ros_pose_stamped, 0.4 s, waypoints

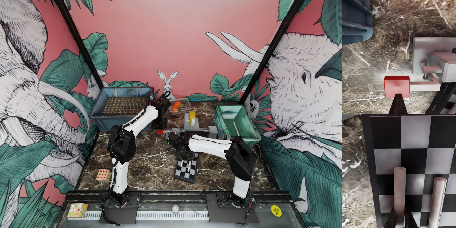R 223 -36 52, 14 -4 -99, -30 -95 0, 11. L 376 113 133, 14 1 -99, 1 -100 0, 0. Camera -120 43 879, 64 0 -77, 0 -100 0
right_pose: {position: {x: 0.2225, y: -0.0361, z: 0.0522}, orientation: {x: 0.986, y: -0.150, z: 0.071, w: 0.010}}
right_gripper: {position: 0.0108}
left_pose: {position: {x: 0.3763, y: 0.1126, z: 0.1327}, orientation: {x: -0.998, y: -0.006, z: -0.069, w: 0.002}}
left_gripper: {position: 0.0000}

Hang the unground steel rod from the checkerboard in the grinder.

right_pose: {position: {x: 0.2203, y: -0.0411, z: 0.0872}, orientation: {x: 0.988, y: -0.138, z: 0.063, w: 0.018}}
right_gripper: {position: 0.0000}
left_gripper: {position: 0.0005}
